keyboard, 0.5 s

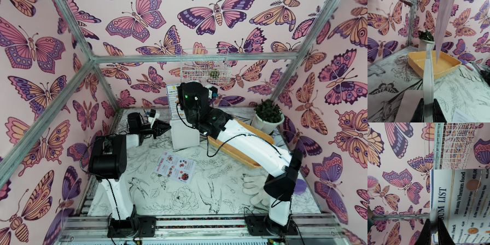R -5 361 490, -20 8 98, 6 100 -7, 8. L -87 622 483, 98 2 18, 18 -25 -95, 13. Camera 799, -1 77 63, 100 1 0

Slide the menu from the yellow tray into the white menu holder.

R> x8 L> x13
